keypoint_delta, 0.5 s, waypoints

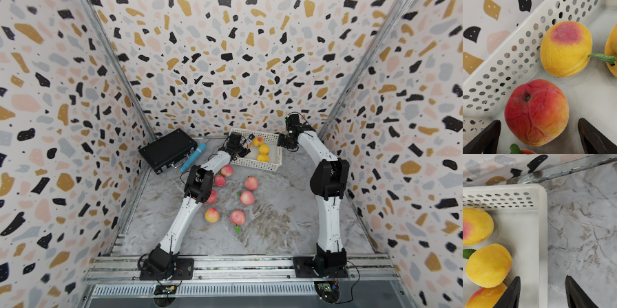R 314 675 642, 2 87 49, 97 10 -21, 47. L 95 737 696, 46 50 73, 60 43 -67, 79. Camera 790, 1 77 64, 100 -2 0

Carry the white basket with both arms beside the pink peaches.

R500500500504501499496500501 L489414481496489515478517495
